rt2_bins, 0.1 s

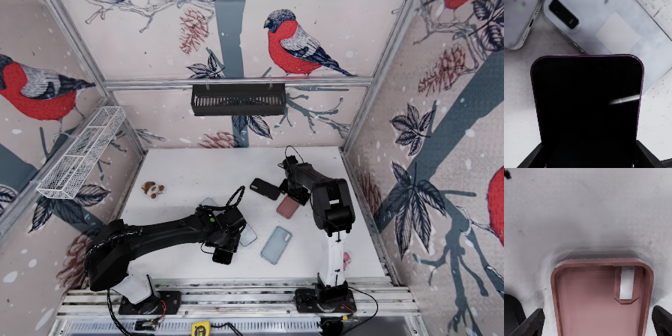R 414 -246 20, 14 -9 -99, -61 -79 -1, 93. L 184 49 69, 18 -7 -98, -22 -97 3, 72. Camera -127 -60 883, 64 1 -76, -1 -100 -1

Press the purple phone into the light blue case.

0 128 128 128 128 128 128 0 126 107 127 129 128 116 75
